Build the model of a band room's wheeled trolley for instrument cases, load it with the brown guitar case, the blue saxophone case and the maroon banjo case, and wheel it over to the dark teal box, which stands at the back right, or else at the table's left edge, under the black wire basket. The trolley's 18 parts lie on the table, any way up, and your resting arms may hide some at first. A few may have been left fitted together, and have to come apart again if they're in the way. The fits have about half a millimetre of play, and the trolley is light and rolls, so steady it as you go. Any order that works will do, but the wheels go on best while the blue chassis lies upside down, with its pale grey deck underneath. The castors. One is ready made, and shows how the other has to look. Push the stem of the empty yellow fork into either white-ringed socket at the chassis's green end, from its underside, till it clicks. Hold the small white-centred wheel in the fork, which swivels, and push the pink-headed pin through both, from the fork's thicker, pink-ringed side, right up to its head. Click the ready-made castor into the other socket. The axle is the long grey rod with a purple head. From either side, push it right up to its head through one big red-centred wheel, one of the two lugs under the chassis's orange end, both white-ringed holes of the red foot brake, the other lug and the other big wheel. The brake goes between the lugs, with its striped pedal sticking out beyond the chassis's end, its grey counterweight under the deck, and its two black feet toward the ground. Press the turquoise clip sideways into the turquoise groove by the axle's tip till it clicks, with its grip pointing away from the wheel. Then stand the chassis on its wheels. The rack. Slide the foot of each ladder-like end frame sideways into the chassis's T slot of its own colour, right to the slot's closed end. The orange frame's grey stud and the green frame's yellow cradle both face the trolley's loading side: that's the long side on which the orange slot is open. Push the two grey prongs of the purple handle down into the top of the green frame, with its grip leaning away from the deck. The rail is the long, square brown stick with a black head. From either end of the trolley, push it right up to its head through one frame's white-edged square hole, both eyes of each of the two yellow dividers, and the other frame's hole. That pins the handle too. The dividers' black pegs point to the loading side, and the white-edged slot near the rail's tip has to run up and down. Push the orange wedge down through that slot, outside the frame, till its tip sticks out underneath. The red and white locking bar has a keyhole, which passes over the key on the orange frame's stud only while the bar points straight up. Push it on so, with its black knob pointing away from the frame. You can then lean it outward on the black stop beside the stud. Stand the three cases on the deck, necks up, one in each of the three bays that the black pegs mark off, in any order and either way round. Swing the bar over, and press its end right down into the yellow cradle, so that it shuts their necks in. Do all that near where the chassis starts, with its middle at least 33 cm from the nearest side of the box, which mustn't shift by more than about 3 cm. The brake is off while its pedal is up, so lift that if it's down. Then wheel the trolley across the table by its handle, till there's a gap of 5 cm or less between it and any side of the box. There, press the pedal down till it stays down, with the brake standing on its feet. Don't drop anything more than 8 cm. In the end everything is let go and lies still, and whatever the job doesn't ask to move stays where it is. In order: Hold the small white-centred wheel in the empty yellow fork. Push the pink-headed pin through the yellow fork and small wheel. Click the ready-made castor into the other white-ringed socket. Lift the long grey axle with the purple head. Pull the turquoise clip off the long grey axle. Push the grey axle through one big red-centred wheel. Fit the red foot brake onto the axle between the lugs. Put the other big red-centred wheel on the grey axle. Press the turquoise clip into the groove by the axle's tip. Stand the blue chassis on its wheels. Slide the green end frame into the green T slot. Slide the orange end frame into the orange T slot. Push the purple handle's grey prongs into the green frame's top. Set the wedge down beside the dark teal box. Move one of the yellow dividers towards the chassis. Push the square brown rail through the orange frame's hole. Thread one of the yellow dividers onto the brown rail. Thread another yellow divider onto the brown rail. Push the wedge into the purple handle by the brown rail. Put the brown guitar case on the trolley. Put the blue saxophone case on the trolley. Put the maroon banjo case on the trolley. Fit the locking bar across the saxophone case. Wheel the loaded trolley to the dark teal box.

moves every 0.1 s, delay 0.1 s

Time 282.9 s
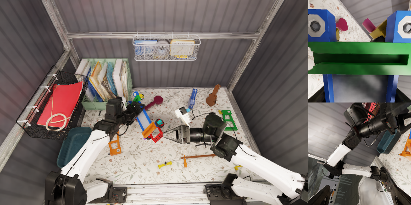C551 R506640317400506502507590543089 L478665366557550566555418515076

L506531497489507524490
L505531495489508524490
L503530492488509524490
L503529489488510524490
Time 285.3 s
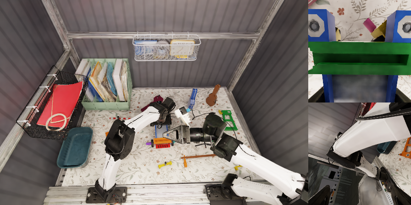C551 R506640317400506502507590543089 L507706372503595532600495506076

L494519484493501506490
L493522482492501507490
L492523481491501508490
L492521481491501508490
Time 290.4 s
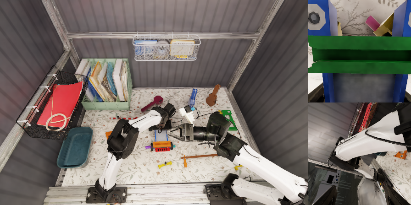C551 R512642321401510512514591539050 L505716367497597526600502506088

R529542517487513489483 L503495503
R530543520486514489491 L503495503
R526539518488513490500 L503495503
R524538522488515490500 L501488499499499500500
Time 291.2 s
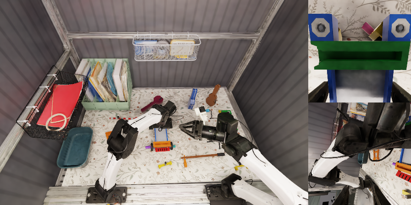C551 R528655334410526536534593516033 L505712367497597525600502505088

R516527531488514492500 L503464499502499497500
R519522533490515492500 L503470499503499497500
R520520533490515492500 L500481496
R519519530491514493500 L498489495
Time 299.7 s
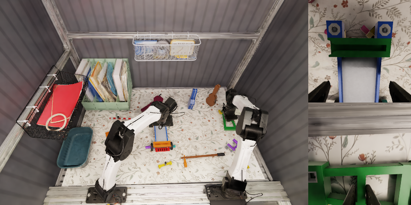C551 R626721385527596500499501400012 L506703367499596528600500506088

R499500500500501500490
R499499500500501500490
R499499500500501500490
hold
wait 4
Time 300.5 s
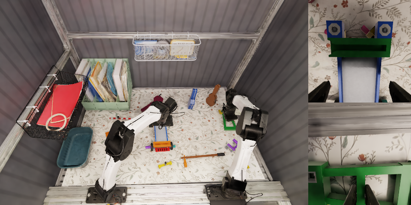C551 R626721385527596500499501400012 L506703367499596528600500506088

hold
hold
hold
hold
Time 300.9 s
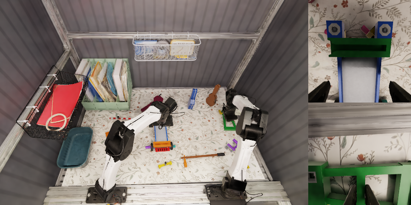C551 R626721385527596500498500400012 L506703367499596528600500506088

R499491499499498501490 L501496498501506501500
R498482497498497502490 L501492496502513503500
R493476499498492503490 L501484490503519504460
R487472503500487505490 L502474486505524504460
R478475504500481507490 L503464483508527503463
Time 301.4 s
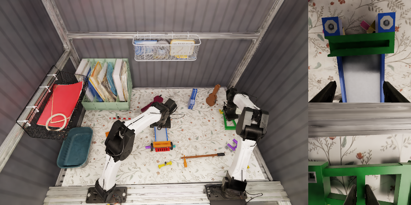C551 R626718384526597498501497400011 L505705364497597525600505492049

R472476506502477509490 L503455483510528502483
R465475507503473510490 L503453485511528501491
R461473507504471511490 L503457486511528502500
R460474505505470511490 L501462485510529503500
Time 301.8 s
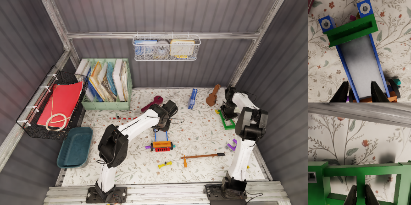C551 R619716385518598500522496402011 L505696358501595531594510467033

R460477502504469511490 L500465484510529504500
R460480499504469511490 L500465484511529504500
R460480500504469511490 L500464484511529503500
R460479499505469511490 L500464483512528503500
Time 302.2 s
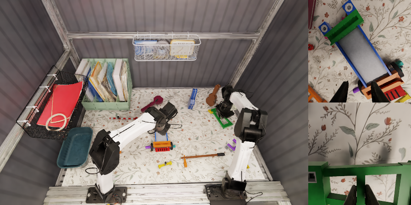C551 R609713384509600503547498412011 L504690351504594535580517443033

R460478500506469511490 L499465484512528503500
R460478498507469511490 L498467483512528504500
R460478498507469511490 L498468484512528504500
R460478497508469512490 L497470484513528504500
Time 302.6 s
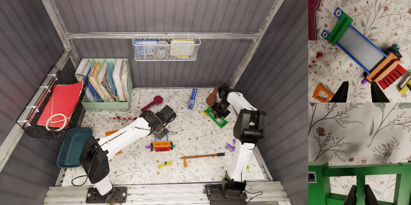C551 R600711383500600504566503425011 L503684346508592539564525427033

R459477497509469512490 L497471483513528504500
R459477495509469512490 L496472483513528504500
R459476496510469512490 L497472484513528503500
R458476496510469512490 L496473484513527503500
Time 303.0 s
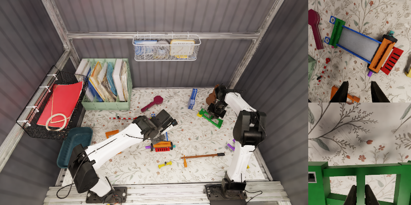C551 R590709381491599505583511445011 L500679339512590543540535415033

R457477495510469512490 L496474484514527504500
R456478493510469512490 L497476484514527504500
R455478490510470513490 L496477484514527504500
R455478489511470513490 L495478485514526504500
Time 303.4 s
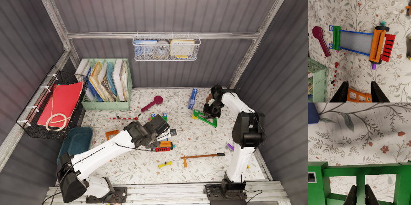C551 R579706379480598505594520473011 L496675332518586547510546412033

R455477489511470514490 L495479485514526504500
R454476489512470514490 L495480485515526505500
R454476488512470515490 L495481485515526505500
R455476486513470515490 L495483485515526505500
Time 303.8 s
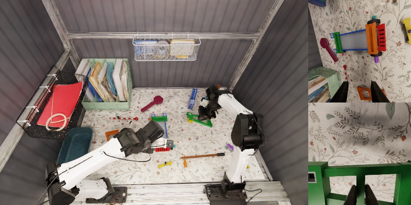C551 R569704375472596503596528496011 L493673327523584550487553416033

R455476485513470516490 L495483486515526504500
R456475485513470516490 L495484486516526505500
R456475484514470517490 L495485486516525505500
R456474482514470517490 L495486487516525505500
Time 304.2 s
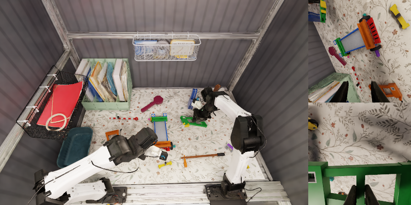C551 R557702370463593499590536525011 L489672321529580553459560431033

R457474480514470518490 L495488488516525505500
R457473480514471519490 L495489488515522503500
R458473479514471519490 L496490487514520501500
R459473477514471519490 L499489492510514499500
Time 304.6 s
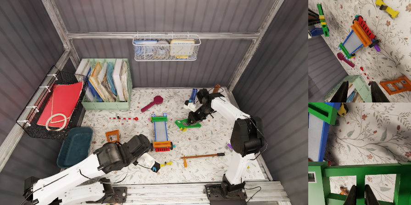C551 R547699364454589494576542549011 L485672316534576555441563449033

R460472476514471520490 L503488497507509497500
R461471475514472521490 L506488500505505496500
R462471474514472521490 L507489501504503495500
R462470473514472522490 L506489501503502494500
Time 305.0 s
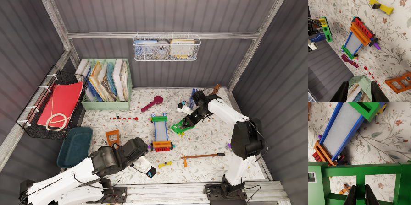C551 R538696357447584489556545569011 L484671315536575556436563456033

R463470472514472523490 L506490500503502494500
R463471472514473523490 L505491500502501495500
R463471472515474524490 L504493499501501496500
R461472473515474524490 L503497499
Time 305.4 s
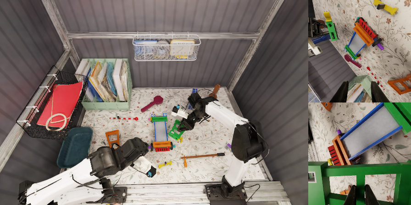C551 R530693349441578482532544584011 L485669316539572557438567458033

R460472474515474525490 L502498499
R459473475515474526490
R460474474514475526490
R461474472514475526490
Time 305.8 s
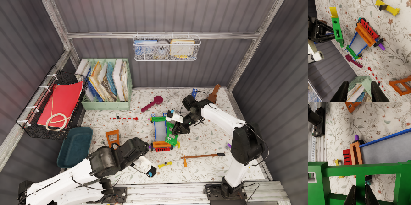C551 R521691344436573476509538592011 L485669316540572557439567458033

R461473471513475527490
R463473470513475527490
R465474469512476527490
R468476469510478526490
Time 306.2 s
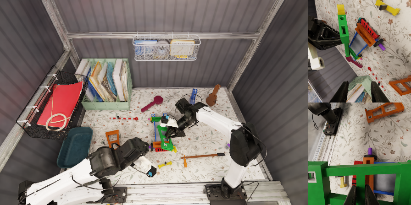C551 R510688336431565467480526594011 L485669316540572557439567458033

R471477470509479525490
R479478478506485521490
R482478480505486519490
R484480480504487518490
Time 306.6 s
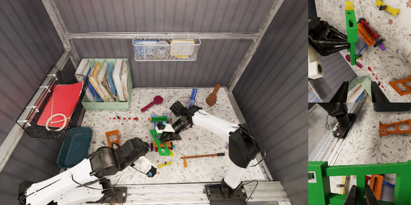C551 R505687330430559461464517592012 L486669316540572557439567458033

R486481481503489517490
R486482481502489517490
R488482482502490516490
R488482482502490516490
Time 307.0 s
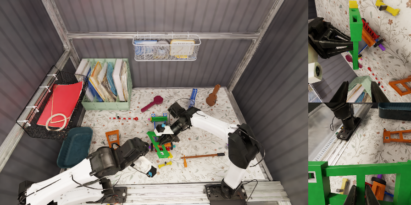C551 R502686327429557458457512589012 L486669316540572557439567458033

R490482484501491514490
R491483484501491514490
R491483484500492513490
R490484483500491513490
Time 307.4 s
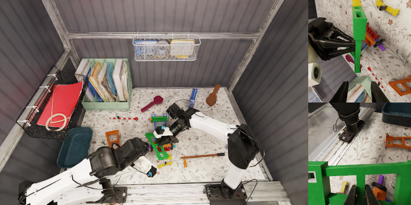C551 R500686325429555456452508587012 L486669316540572557439567458033

R491484483500492513490
R493485486499493512490
R494485488499494511490
R495485490498495510490
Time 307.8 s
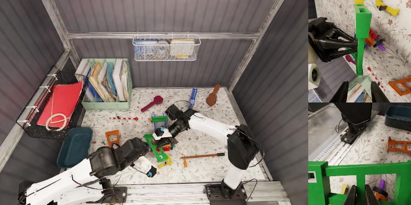C551 R499685323429554454449506586012 L485669316540572557439567458033

R495486490498495510490
R495486490498495510490
R495485491498496510490
R496487491498496509490
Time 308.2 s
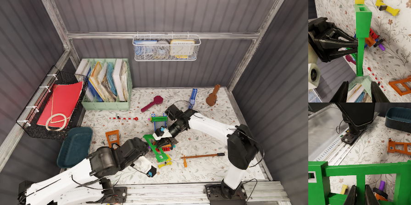C551 R499685322429552453448505585012 L485669316540572557439567458033

R497489493498497507490
R499490495499498505490
R499492497500499503490
R500495498
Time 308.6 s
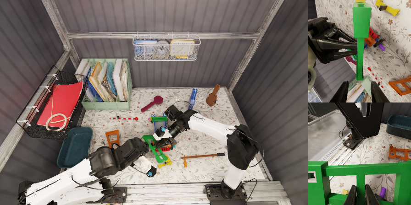C551 R498683321427547450445503583012 L485669316540572557439567458033

R501496499
R501497500
hold
hold
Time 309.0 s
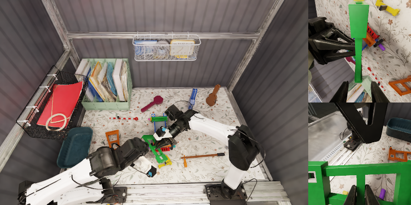C551 R498681320427546450445502583012 L485669316540572557439567458033

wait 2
L505501504501501498500
L510502507501502496500
L512506511501502497500
L511513514
L508516511
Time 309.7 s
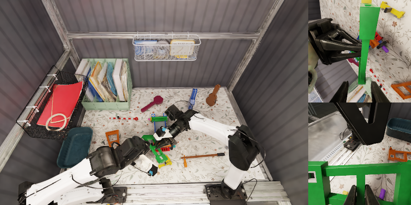C551 R498681320427546450445502583012 L488668318543570557442570459033

L508517509
L508514508
L507514509
L505516508500500502500
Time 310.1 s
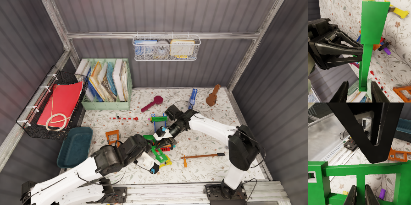C551 R498681320427546450445502583012 L490671320544570557441570459033

L504516507
L503517507
L501517507500500503500
L501515506
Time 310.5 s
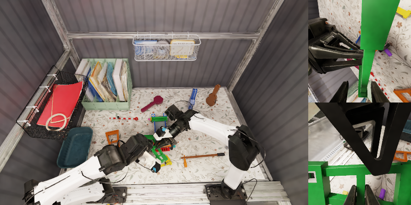C551 R498681320427546450445502583012 L490673321543570557441569458033

L501512504
L500511503
L500510503
L499510503
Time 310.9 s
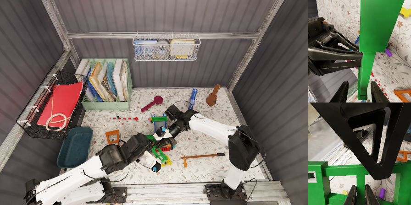C551 R498682320427547450445502583012 L491674321543570557441569458033

L499510502
L500509502
L500506501
L501502501
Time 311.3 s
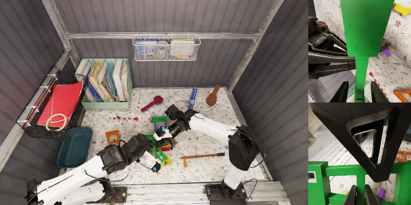C551 R497682320427547451445501583012 L491677322541571556439568459033

hold
hold
hold
hold
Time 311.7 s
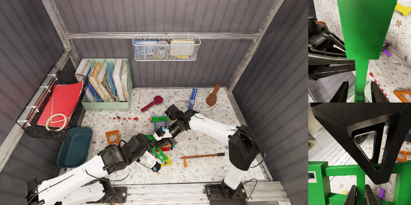C551 R497681320427547451445501583012 L491677322542571557440568459033

L499500499499499500468
L499500499499499500468
L499500499500499500487
L500500500500500500492
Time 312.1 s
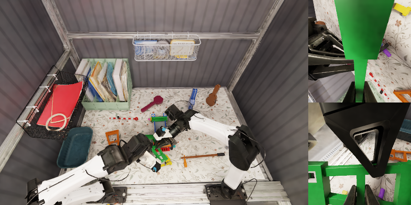C551 R498681320427547451445501583012 L491677322541571557439568459009

L500500500500499500492
L499500500500499500492
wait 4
R500501500500500500518
R500501500500500500518
R500501500500500500515
hold
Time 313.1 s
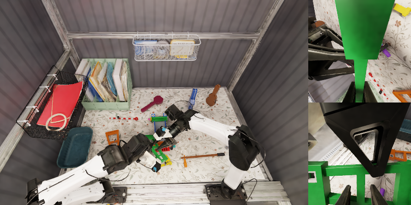C551 R498681320427547451445501583028 L490677322541572556440568458010

hold
hold
R508494499498499499500
R517488499497498497500
R519477507499499498500
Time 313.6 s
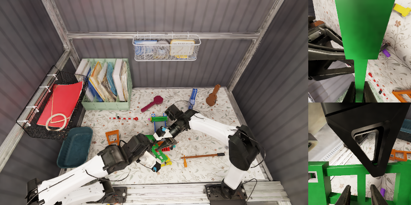C551 R498680320428547450444502583028 L490677322541572556440568457010

R520470516501500500500
R515479511
R510492502
R506505493496498498500
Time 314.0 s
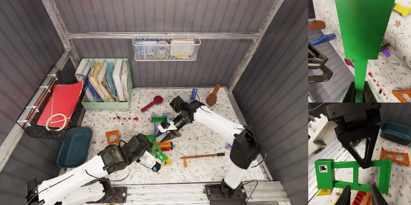C551 R503671327425548454446497584028 L490677322541572557440568457010

R503507493496498498500
R501506495497499499500
R500506497497499499500
R500505498
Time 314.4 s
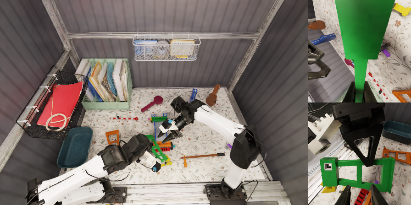C551 R504672325427548452445500584028 L490677322541572557440568458010

R499504499
R499502499
hold
hold
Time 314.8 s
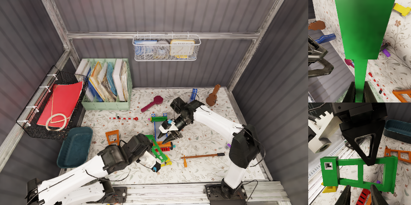C551 R504673325427548451445502583028 L490677322541572557440568458010

hold
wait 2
L501499498497503498491
L502499495494505496491
L497499499492504495491
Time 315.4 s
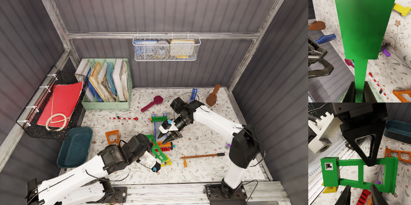C551 R504673325427547450444502583028 L490677322542572556439568458010

L492499504490501494491
L488502507488499495491
L489503507487499496491
L492505505485499496491
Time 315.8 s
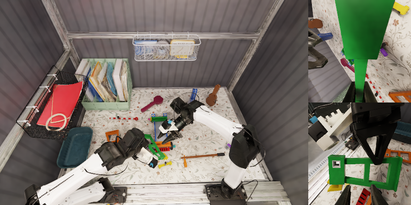C551 R504673325427547451444501583028 L486679326542575550444565449010

L494505504484499496491
L495506503483499496491
L495507503481499495491
L495508503480498494491
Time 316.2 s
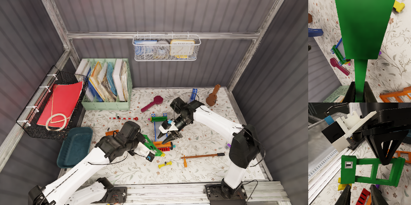C551 R504673325427547451444501583028 L482682329541582541448557437010

L495508504479497492491
L495506503479496491491
L494504503479496490491
L495502502480496489491
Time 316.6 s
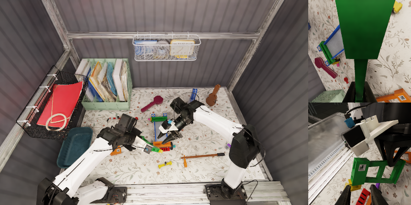C551 R504673325427547451444501583028 L478686333541586530456548424010

L495501502481495488491
L496499501482495487491
L496498501483495487491
L496496501484495487491
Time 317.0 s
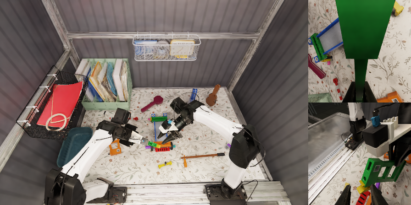C551 R504673325427547451444501583028 L474689337546587520468537413010

L497496500485496487491
L497495500486496487491
L498495499486496487491
L498494500487495486491
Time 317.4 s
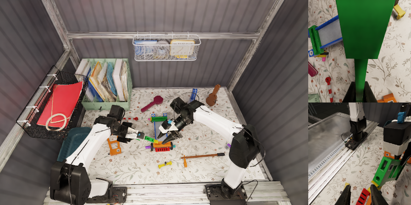C551 R504673325427547451444501583028 L471690339550585515476531408010

L498493500487495486491
L499491501487495485491
L501490503488495484491
L505487507489496482491
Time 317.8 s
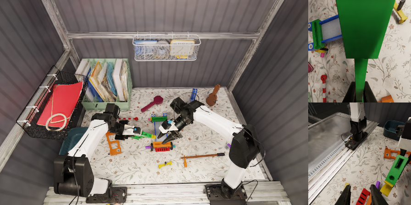C551 R504673325427547451444501583028 L468690342556582512486524404010

L508485509489497480491
R500508504500504493540 L514482517489499477491
R500516509500508485540 L517481522489500475491
R499523512501512479540 L520482528489500472491
